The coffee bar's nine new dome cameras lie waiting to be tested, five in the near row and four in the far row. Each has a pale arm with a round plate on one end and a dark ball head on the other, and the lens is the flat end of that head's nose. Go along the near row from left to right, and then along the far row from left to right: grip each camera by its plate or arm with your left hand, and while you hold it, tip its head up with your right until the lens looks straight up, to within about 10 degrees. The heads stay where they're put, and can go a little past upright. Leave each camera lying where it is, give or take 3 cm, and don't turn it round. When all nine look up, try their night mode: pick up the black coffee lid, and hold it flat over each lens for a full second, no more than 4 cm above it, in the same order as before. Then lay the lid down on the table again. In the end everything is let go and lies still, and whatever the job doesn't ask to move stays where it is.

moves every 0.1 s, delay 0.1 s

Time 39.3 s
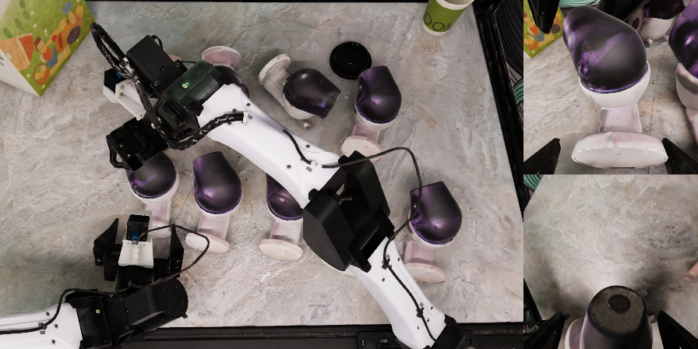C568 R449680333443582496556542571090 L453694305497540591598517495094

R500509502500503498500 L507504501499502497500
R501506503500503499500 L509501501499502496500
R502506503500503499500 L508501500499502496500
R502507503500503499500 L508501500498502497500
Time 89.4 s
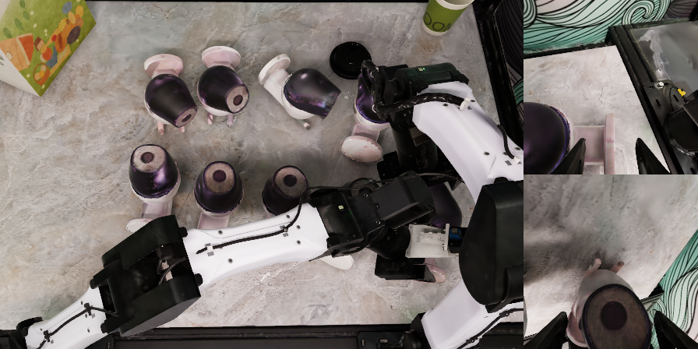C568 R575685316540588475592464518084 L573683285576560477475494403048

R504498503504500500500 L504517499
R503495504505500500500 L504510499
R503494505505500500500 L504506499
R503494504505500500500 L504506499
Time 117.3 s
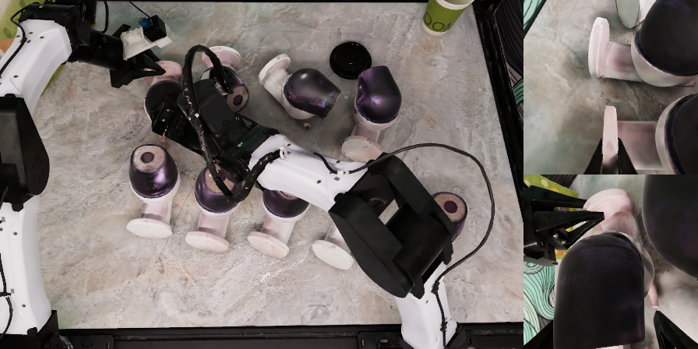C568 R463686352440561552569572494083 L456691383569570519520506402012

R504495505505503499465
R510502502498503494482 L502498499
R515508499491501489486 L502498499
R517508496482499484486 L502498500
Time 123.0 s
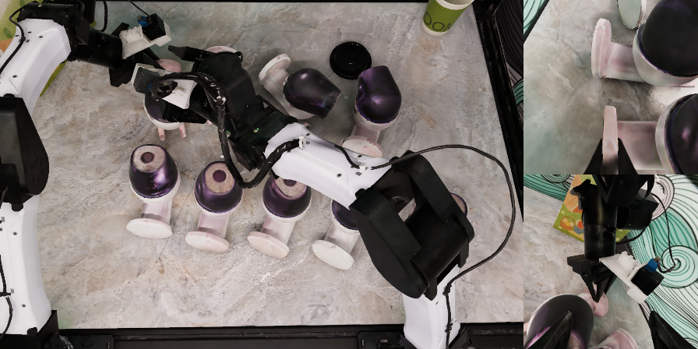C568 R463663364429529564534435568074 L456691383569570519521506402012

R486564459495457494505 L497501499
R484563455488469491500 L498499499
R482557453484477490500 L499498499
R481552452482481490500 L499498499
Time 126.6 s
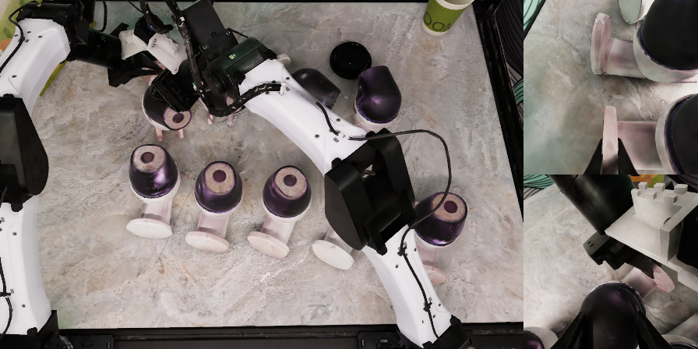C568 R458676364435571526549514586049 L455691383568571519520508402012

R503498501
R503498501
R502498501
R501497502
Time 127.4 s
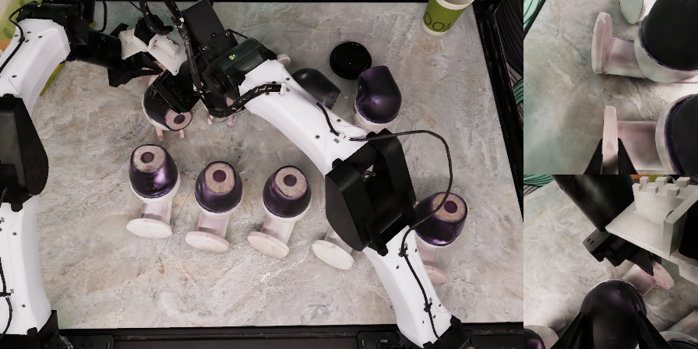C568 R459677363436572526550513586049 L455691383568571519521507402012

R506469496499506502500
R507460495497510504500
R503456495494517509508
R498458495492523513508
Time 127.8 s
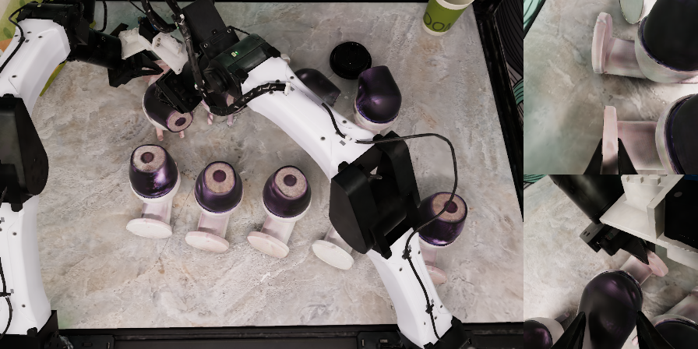C568 R462673362441575528557514581051 L455691383568571519521507402012

R497465495490526515514
R494472494489526516510
R492473495490526518514
R492470496492526520510
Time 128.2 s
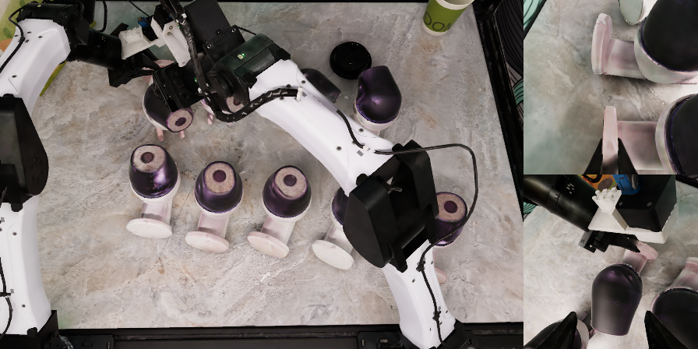C568 R465667359444575534574527562068 L455691383568571519521507402012

R492468496494526523514
R492466496496526525510
R491468497498525527507
R490470499499525529500
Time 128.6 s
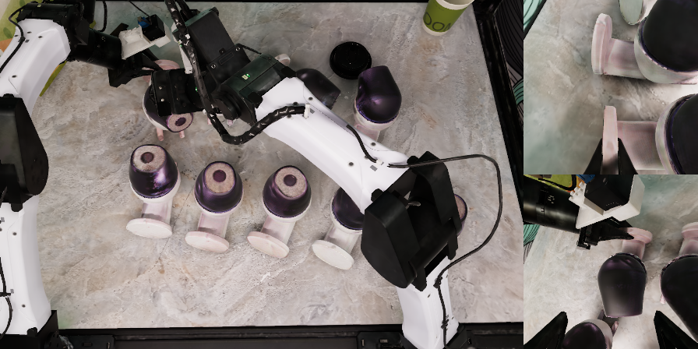C568 R467666355445573541583542537084 L455691383568571519521507402012

R491477501501523530500
R491482503502521530500
R493487507504518529500
R494488511506516529500
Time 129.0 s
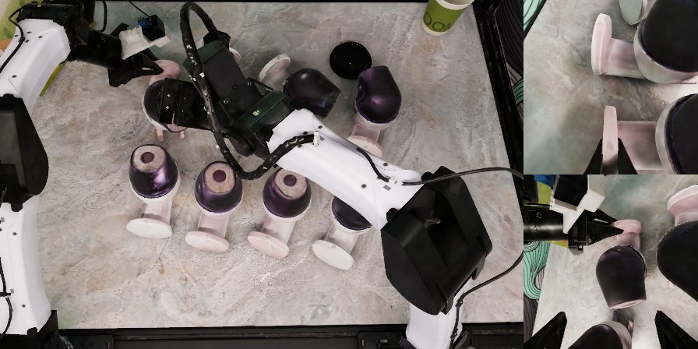C568 R470669351445566550581557514086 L455691383568571519521507402012

R494496513506513526500
R493503513505510523500
R491501510504506518500
R490501508503503513500
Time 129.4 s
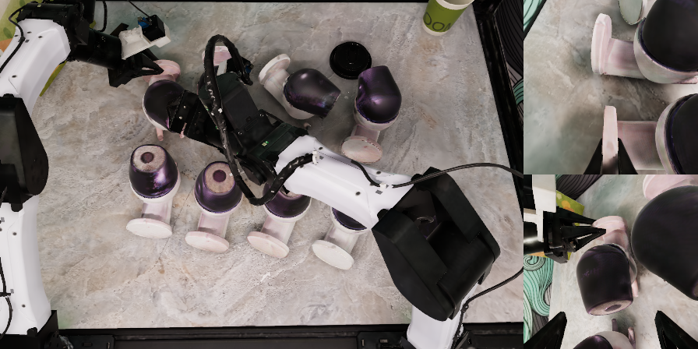C568 R473678351443559557572569500086 L455691383568571519521507402012

R489497507504501509500
R490497507504500507500
R491498507503500506500
R491498506503499505500
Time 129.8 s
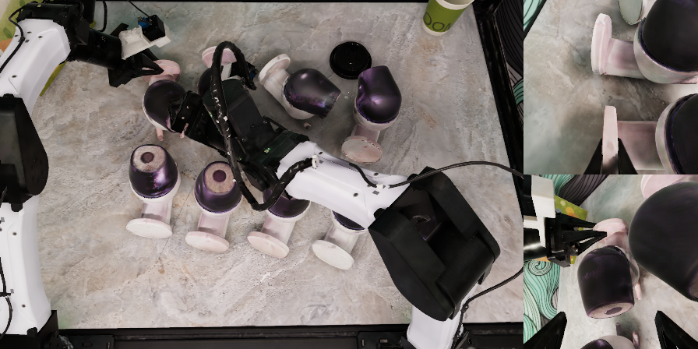C568 R472677352442556559569572500086 L455691383568571519521507402012

R491499506503499505500
R491499506503499504500
R493500505502499504500
R494498503502499503500
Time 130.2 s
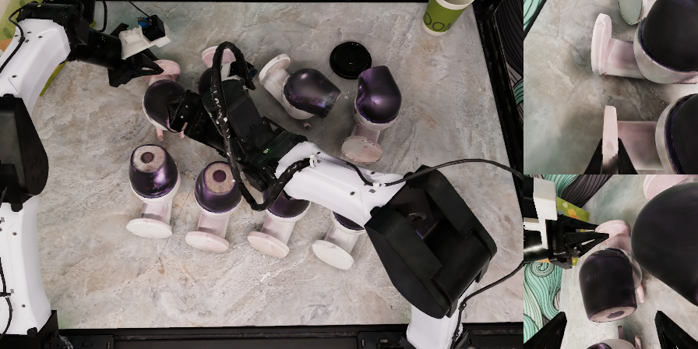C568 R471678353441554560568573500086 L455691383568571519521507402012

R495495502501499503500
R496495500
R498498500
hold
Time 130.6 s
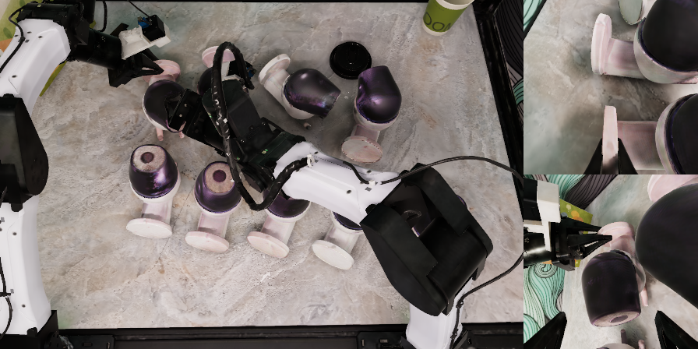C568 R471677353440552560566575501086 L455691383568571519521507402012

hold
hold
hold
R493503503503498502500
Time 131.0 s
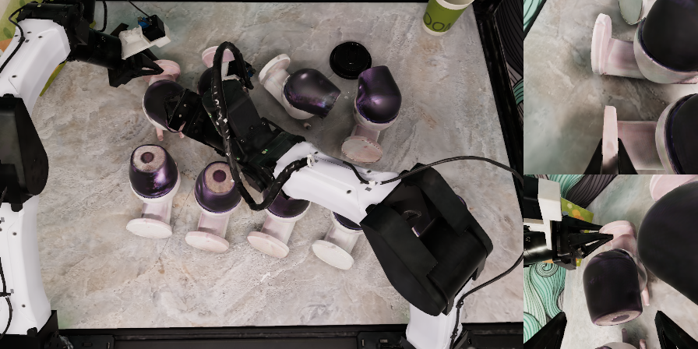C568 R470677353439552560566575502086 L455691383568571519521507402012

R487507506506496504500
R484511508505497503500
R484512508503499501500
R486506506
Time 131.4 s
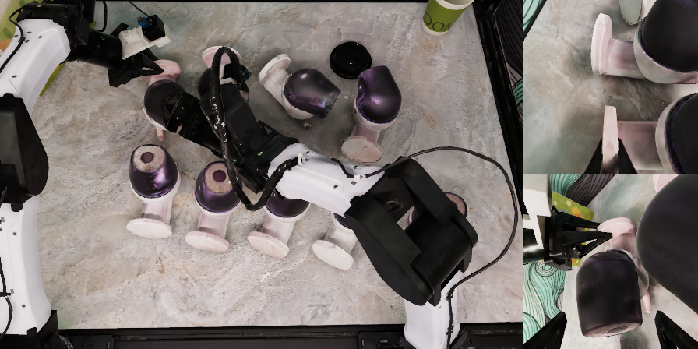C568 R468682355438551559565576503086 L455691383568571519521507402012

R486499505503499501500
R490495503503500501500
R494494503
R496495502
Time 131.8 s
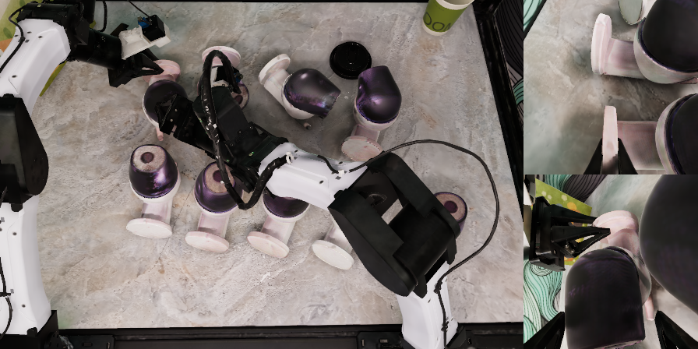C568 R465685355437551559565576504086 L455691383568571519521507402012

R497494502
R497495502
R497495502
R498496502
R499497501
hold
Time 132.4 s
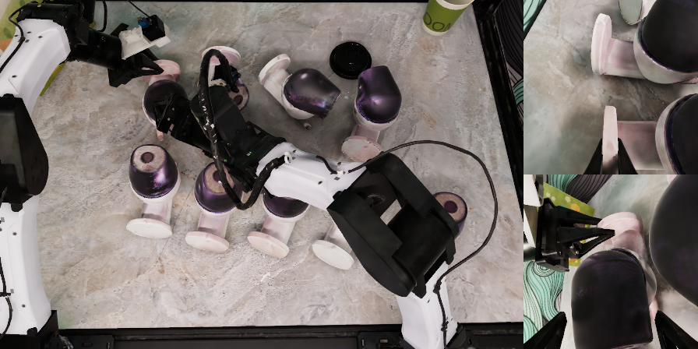C568 R464684356437549560564576505086 L455691383568571519521507402012

hold
hold
hold
R501505498499499499463
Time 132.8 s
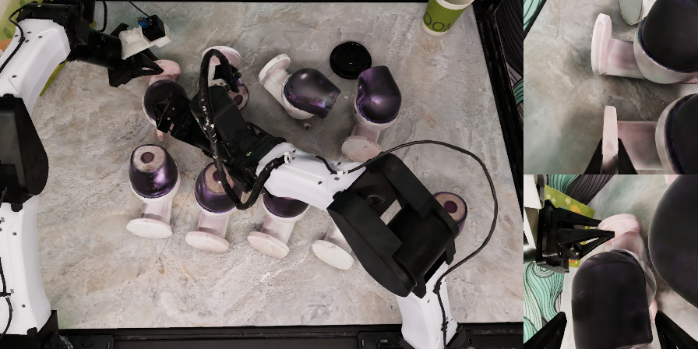C568 R464683356437549560564576505086 L455691383568571519521507402012

R503509497498499497463
R507515492490500492480
R510521487482501487480
R514522483472499481480
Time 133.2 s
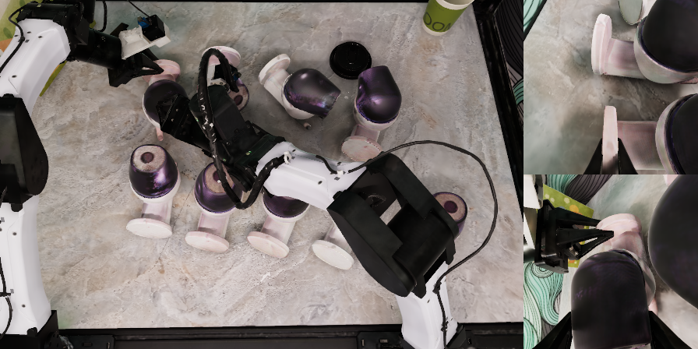C568 R464683356438551560566575503069 L455691383568571519520507402012

R518523480465497477490
R519521480465490475490
R518519477465485476490
R515515480471481479490
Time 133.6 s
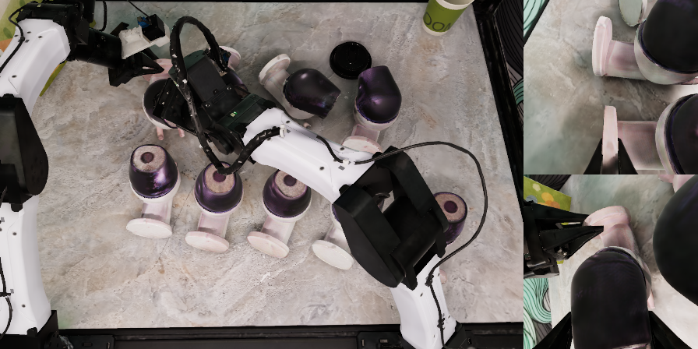C568 R464681357447572545576564489069 L455691384568570520520508402012

R512511483475480481490
R505505491485484488490
R498498499493488495490 L499501498
R500499498496493498490 L501501497
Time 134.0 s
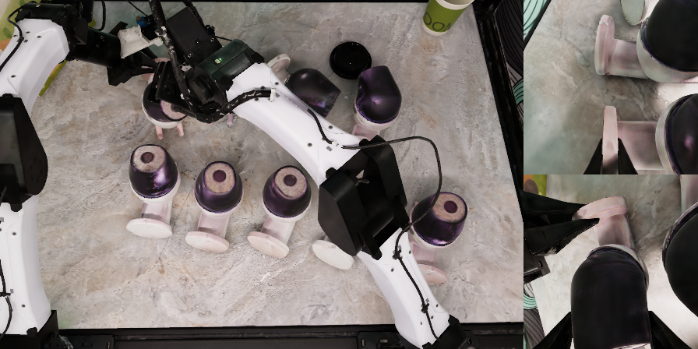C568 R463680359453584525586551490069 L455691384568570521521509403012

R501499498498495499490 L502501497
R501500497499496500490 L501501497
R501500498499497501490 L501501497
R501500498499497501490 L501500497
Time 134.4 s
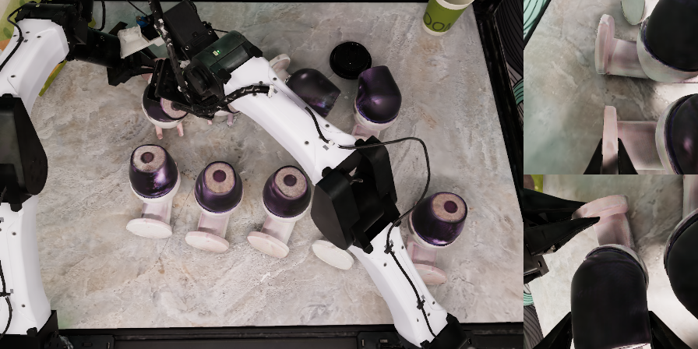C568 R463680359453586523587549492069 L455691384568570521521509403012

R501500498 L501500497
R501500498 L501500498
hold
hold
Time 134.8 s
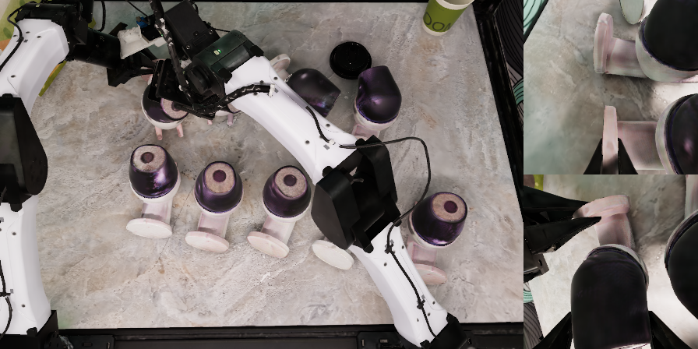C568 R463680359453585521587550493069 L455691384568571520521508402012

hold
hold
hold
hold
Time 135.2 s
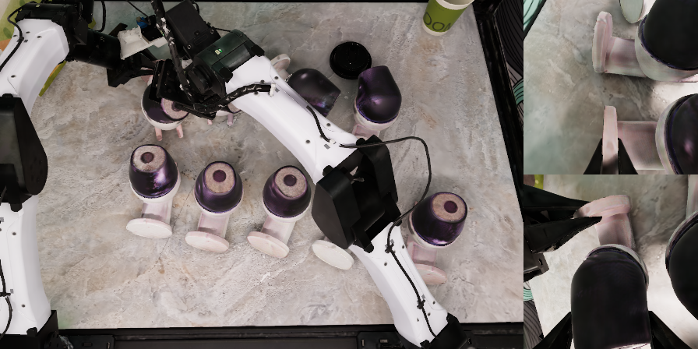C568 R463680359452585520586550494069 L455691383568571520521507402012

R498496504502501501514 L502499500
R495492509505502503510 L502499501
R492480512513504507507 L501499501
R491470512519507509500 L499499502
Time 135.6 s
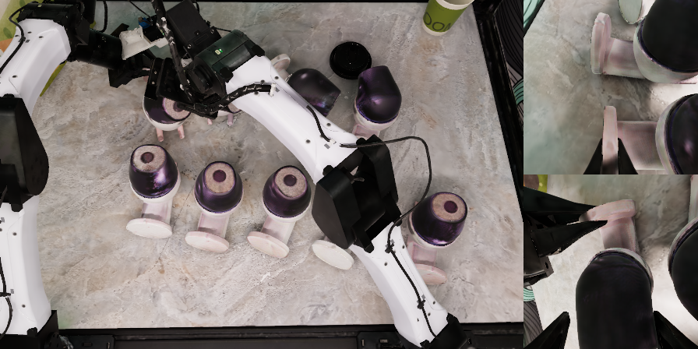C568 R462681360451584522586551495079 L455691383568571519521506402012

R494463512525513508500 L498499502
R495456514530518507500 L496499503
R497458515533522506507 L496499503
R497460516535523506507 L495500503
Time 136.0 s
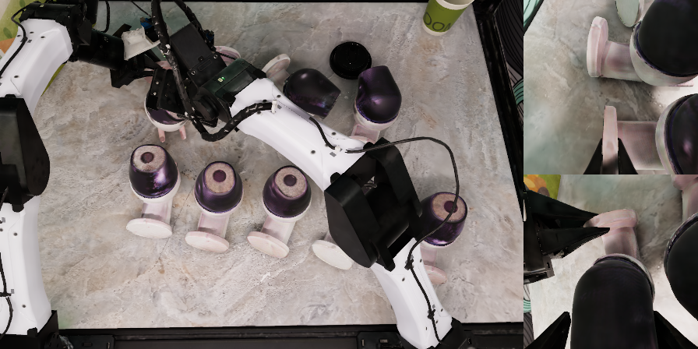C568 R463681359452578539585553498079 L456691383568571518520506402012

R500467514534524505508 L496500503
R503474512533524504500 L497500503
R505487507524519501500 L498500502
R506498502516514499500 L498500502
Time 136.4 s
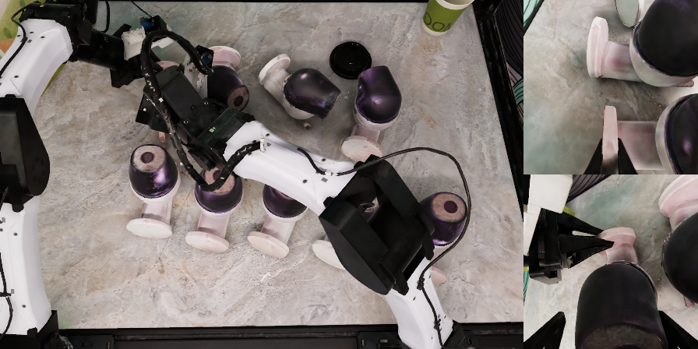C568 R462682358462563568586551500088 L456691383568571518520506402012

R507492505510510500500 L498500502
R506489507507508501500 L498500502
R505487507505507502500 L498500501
R505488505503506501500
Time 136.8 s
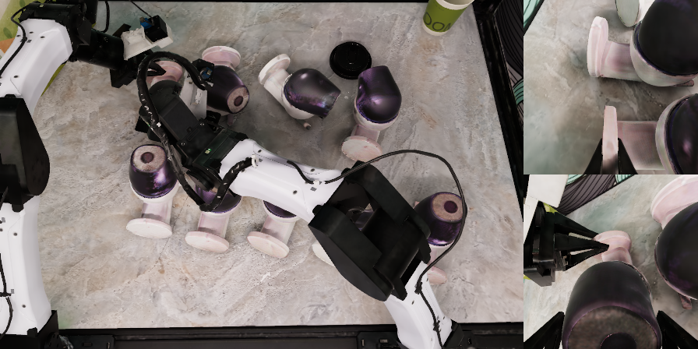C568 R463682358466558573586551500088 L456691383568571518520506402012

R505491504502505501500
R504492503502505501500
R503492502501504501500
R502493501501503501500
